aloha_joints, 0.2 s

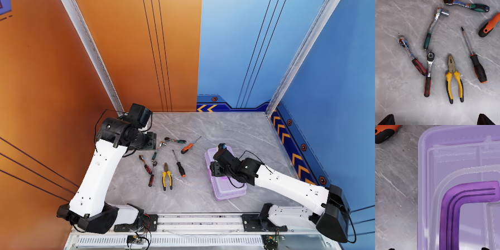R joints 51 71 53 -41 15 41, 224 -94 147, 51 21 -83, 15 -98 -16, 68. L joints -21 78 107 -94 -9 -20, 241 238 330, 42 0 -91, 1 -100 0, 67. Camera -126 57 880, 65 0 -76, 0 -100 0
[-0.375, 1.365, 1.859, -1.648, -0.149, -0.342, 0.72, 0.897, 1.244, 0.918, -0.721, 0.259, 0.716, 0.72]

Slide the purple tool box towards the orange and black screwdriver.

[-0.375, 1.365, 1.859, -1.648, -0.149, -0.342, 0.71, 0.904, 1.255, 0.871, -0.658, 0.240, 0.716, 0.73]
